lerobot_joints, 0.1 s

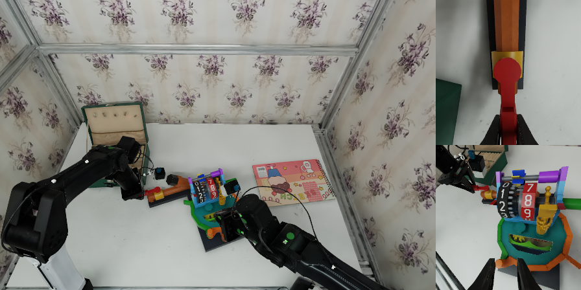R joints 46 54 39 -23 1 20, 211 -84 175, 57 56 -61, 52 -81 -26, 24. L joints -14 104 76 -57 8 55, 334 195 71, 6 -16 -99, -94 -35 0, 16. Camera -113 -62 867, 65 -1 -76, 0 -100 2
{"right_j1.pos": 45.6, "right_j2.pos": 54.0, "right_j3.pos": 38.9, "right_j4.pos": -23.2, "right_j5.pos": 1.4, "right_j6.pos": 20.4, "right_grip.pos": 27, "left_j1.pos": -14.4, "left_j2.pos": 104.0, "left_j3.pos": 76.2, "left_j4.pos": -56.7, "left_j5.pos": 8.1, "left_j6.pos": 55.1, "left_grip.pos": 18}

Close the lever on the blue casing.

{"right_j1.pos": 45.6, "right_j2.pos": 54.0, "right_j3.pos": 38.9, "right_j4.pos": -23.2, "right_j5.pos": 1.4, "right_j6.pos": 20.4, "right_grip.pos": 27, "left_j1.pos": -15.3, "left_j2.pos": 102.4, "left_j3.pos": 74.2, "left_j4.pos": -55.6, "left_j5.pos": 7.9, "left_j6.pos": 47.2, "left_grip.pos": 17}
